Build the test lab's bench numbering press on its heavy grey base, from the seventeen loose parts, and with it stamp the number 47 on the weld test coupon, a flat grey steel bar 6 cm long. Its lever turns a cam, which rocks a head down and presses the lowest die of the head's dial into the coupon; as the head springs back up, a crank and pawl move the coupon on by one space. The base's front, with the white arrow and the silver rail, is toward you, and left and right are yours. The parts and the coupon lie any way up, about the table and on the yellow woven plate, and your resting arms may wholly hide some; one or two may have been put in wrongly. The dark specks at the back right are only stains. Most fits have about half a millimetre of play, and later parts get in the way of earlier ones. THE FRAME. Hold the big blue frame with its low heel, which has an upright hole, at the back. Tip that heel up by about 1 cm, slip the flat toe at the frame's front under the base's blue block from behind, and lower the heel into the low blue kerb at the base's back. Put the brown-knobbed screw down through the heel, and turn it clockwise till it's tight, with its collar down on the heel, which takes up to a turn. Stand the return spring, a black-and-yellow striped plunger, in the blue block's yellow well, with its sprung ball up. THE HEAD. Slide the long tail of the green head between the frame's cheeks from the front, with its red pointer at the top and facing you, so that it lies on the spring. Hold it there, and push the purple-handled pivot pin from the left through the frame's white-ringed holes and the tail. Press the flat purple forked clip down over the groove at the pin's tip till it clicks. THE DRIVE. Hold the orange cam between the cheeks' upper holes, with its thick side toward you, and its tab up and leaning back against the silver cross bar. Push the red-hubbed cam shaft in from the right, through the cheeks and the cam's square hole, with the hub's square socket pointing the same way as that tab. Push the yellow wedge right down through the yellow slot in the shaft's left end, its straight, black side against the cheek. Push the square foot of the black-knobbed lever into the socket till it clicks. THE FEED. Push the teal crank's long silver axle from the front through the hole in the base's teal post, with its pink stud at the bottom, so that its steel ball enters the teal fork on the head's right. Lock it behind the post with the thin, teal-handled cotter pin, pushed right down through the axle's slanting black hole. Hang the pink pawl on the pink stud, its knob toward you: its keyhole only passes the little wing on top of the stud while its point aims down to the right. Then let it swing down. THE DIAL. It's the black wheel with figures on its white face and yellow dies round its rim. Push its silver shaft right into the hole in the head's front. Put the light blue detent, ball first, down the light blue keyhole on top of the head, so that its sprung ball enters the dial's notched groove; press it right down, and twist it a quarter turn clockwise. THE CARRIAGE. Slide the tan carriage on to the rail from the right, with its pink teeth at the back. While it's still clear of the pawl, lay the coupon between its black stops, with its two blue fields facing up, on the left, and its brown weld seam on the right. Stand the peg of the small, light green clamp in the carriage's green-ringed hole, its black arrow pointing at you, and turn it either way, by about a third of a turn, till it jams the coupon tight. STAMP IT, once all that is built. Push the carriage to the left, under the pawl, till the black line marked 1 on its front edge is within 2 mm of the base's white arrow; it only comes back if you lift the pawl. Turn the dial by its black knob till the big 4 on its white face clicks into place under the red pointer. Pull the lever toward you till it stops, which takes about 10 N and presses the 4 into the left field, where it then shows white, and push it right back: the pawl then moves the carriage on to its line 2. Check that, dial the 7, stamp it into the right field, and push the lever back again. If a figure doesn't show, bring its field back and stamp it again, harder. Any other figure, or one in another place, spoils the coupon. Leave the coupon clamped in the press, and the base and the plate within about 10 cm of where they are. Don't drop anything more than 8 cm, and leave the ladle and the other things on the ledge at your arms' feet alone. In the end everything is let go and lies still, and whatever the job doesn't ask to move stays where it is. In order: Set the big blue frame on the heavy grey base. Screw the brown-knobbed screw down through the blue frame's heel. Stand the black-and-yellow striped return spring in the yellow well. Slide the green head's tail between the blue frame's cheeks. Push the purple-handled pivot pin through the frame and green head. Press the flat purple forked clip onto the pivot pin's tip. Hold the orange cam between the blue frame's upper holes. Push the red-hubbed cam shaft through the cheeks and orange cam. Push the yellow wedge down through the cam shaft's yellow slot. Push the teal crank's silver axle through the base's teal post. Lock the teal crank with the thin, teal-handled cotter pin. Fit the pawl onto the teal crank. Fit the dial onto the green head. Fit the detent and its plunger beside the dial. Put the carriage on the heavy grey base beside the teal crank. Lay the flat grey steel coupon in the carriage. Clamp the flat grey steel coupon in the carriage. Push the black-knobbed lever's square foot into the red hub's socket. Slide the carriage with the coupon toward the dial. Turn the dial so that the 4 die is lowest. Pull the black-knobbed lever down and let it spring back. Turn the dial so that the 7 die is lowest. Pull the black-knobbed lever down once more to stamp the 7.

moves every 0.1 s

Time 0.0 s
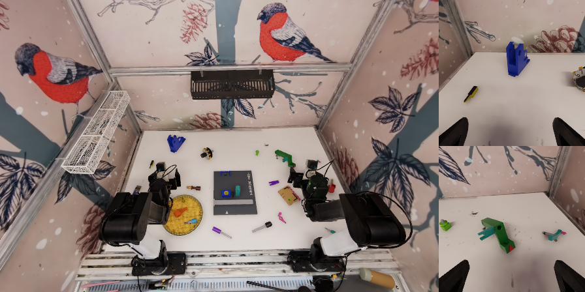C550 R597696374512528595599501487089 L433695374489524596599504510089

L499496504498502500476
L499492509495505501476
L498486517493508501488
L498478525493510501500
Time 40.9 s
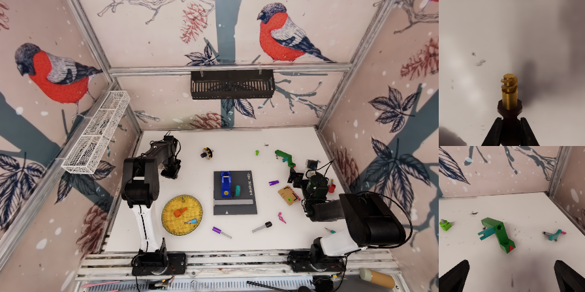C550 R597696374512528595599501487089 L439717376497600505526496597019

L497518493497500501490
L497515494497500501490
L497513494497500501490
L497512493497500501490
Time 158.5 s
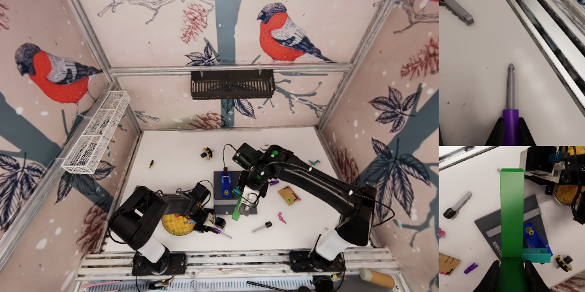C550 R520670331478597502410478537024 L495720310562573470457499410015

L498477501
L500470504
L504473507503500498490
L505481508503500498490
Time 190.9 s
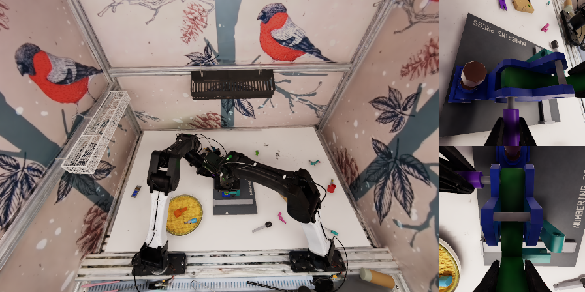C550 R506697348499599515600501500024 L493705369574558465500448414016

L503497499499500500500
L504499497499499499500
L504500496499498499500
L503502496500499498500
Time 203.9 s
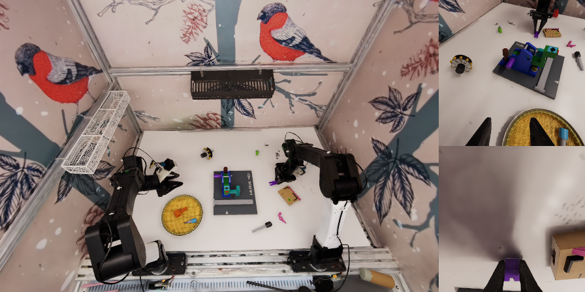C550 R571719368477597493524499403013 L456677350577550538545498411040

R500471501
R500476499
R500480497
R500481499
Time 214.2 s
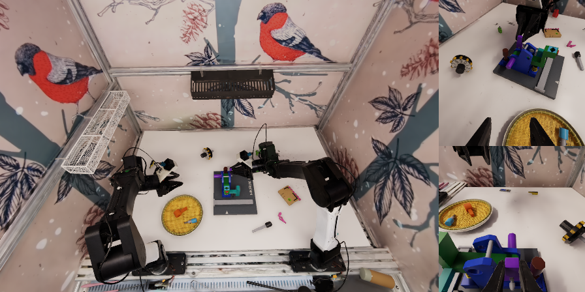C550 R509692371404527499499501600013 L456677350577550538545498411040

R499504501
R498507501501500499500
R498510501501500498500
R498509501
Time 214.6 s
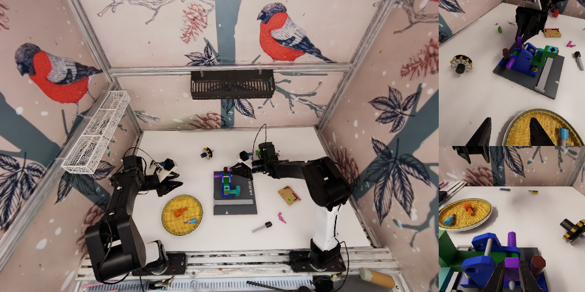C550 R509693371404528499499502600013 L456677350577550538545498411040

R498509501
R498509501
R498509501
R498511501
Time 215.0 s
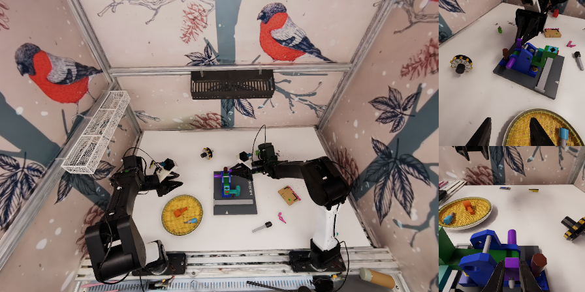C550 R509695371404528499499503600013 L456677350577550538545498411040

R498513500
R498511500
R498514500502501498500
R499517500502501497500
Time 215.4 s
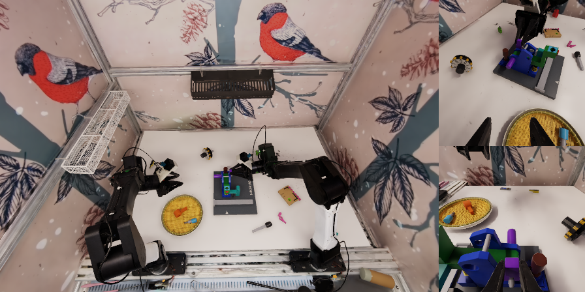C550 R509695371404526498499502600013 L456677350577550538545498411040

R498518500502501497500
R498518500501501496500
R498517500501502496500
R498517500501502496500
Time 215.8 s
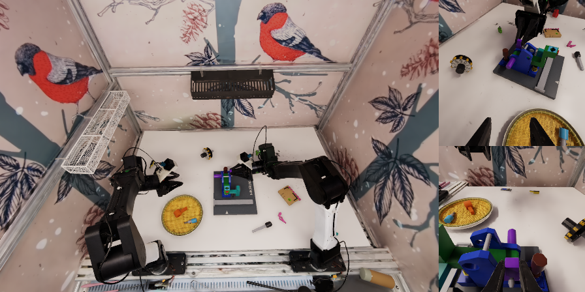C550 R509695371403526498498502600013 L456677350577550538545498411040

R498517500501502496500
R498517500501502495500
R498517500501502495500
R498517500501502495500
R498517500500502495500
R498515500500502495500
R499512500501502494500
R500509500501502493500
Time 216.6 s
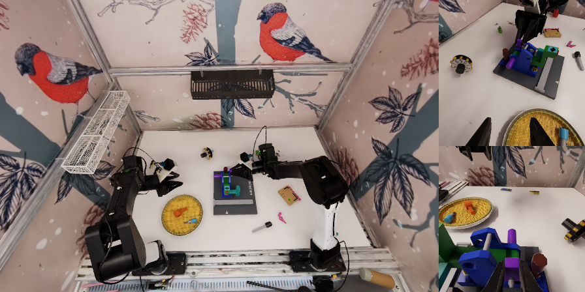C550 R509695371403526497497500600013 L456676350577550538545498411040

R500506499500503492500
R500505500499503493500
R500504500500502495500
R499507500500502495500
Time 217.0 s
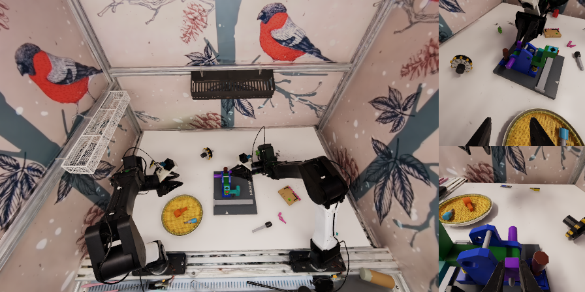C550 R509697371404528498498500600013 L456676350577550538545498411040

R500507500500502495500
R500510500500502495500
R499513501500502495500
R500512501500502495500
R500512501499502495500
R500512501499502495500
R499512501499502495500
R499512501499502496500
R499512501499502495500
R500512501499502496500
R500512501499502496500
R500512501499502496500
R500508501499502497490 L498508494497498506509
R500503501500501499490 L495516487494496512509
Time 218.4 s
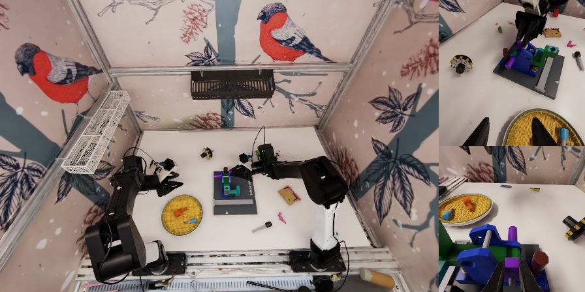C550 R509697371404528498498500600013 L456677350577551538545498411044

R500503500500501499514 L492527477491495517505
R500504501500501499513 L488536469489493520500
R500504501500501499510 L490532472489495516500
R507501502 L489535471488494516500
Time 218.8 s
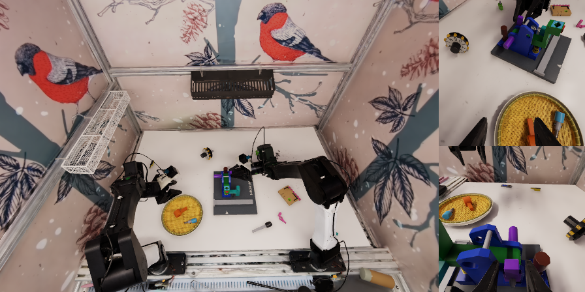C550 R509697371404528498497500600025 L453684344567564538550500413049

R513497502 L487537469488494517500
R515496501 L488536469489495516500
R520493500500500500500 L487536468489495518500
R523488499 L486538467489494519500
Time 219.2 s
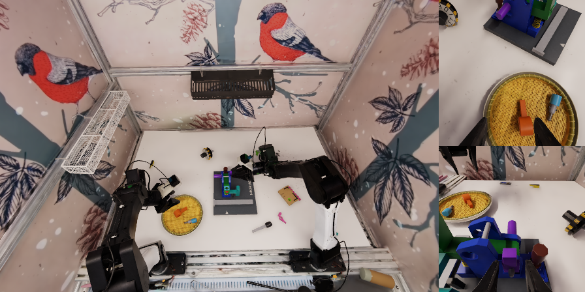C550 R512699372405530498499502600025 L451693336556575535554499416049

R519486498 L488533471490495516500
R526477497502502500500 L487527477491494516500
R533470497503505499500 L487523482491494516500
R542465498503508498500 L488524480490494517500
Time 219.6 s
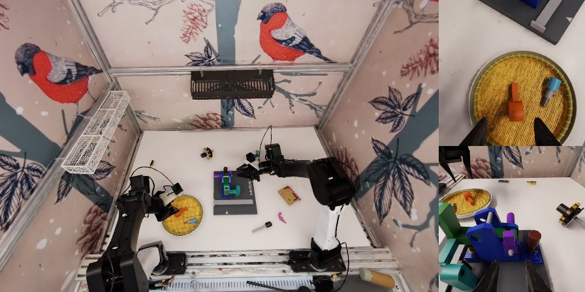C550 R518697372405531500501503600025 L449699330546583531556500417049

R532471500503506498500 L489519484492495513500
R532477496502507497500 L490513489494495510500
R535482491500508495500 L491509493496496507500
R542480489499510494500 L493508493497497505500
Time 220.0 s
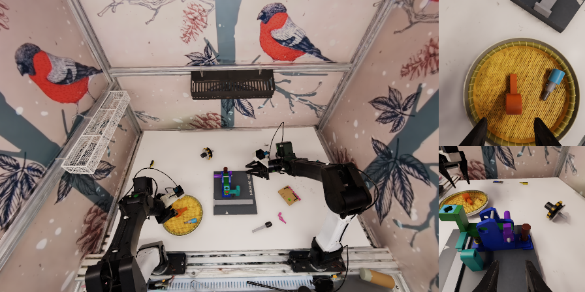C550 R528690372406533507508502600025 L448701328539588529558501419049

R547477490500512493500 L495507493497498504500
R547479486500513492500 L496507493497498504500
R545485481498512491500 L497506494498499503500
R544488476497512491500 L498504496
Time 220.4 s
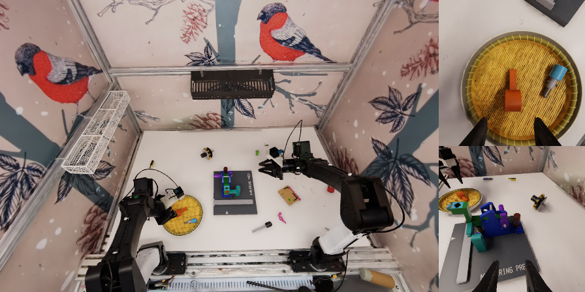C550 R544682369410539521523500597025 L447703326536589528559501420049

R543490474497512491500 L499502498
R539494471496511491500
R529496476497508493500
R523499478497507494500
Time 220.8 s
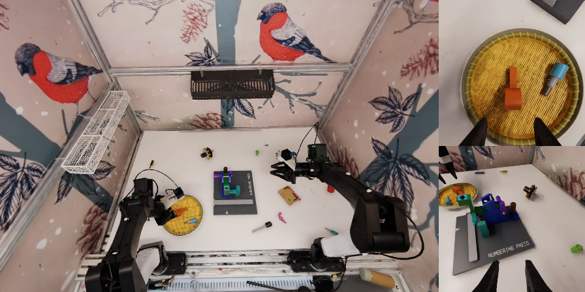C550 R554678363415544530533500594025 L446703326535590528560502420049

R520502478496506494500
R519502479497506495500
R517499481498506495500
R515500483498505496500
